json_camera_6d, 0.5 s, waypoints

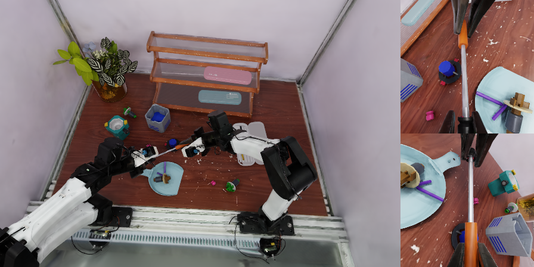R -65 47 870, -89 21 40, -31 -93 -21, 12. L -186 94 833, 63 -10 77, 38 90 -20, 15. Camera 883, 2 -51 -86
{"right": {"position": [-0.065, 0.047, 0.870], "rotation": [-0.329, 0.308, -0.893, -0.310, -0.928, -0.206], "gripper": 0.012}, "left": {"position": [-0.186, 0.094, 0.833], "rotation": [0.671, -0.424, -0.609, 0.384, 0.900, -0.204], "gripper": 0.015}}

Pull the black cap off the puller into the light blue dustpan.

{"right": {"position": [-0.041, 0.025, 0.904], "rotation": [-0.567, 0.246, -0.786, -0.240, -0.962, -0.129], "gripper": 0.000}, "left": {"position": [-0.187, 0.155, 0.828], "rotation": [0.573, -0.815, 0.088, 0.802, 0.536, -0.264], "gripper": 0.000}}
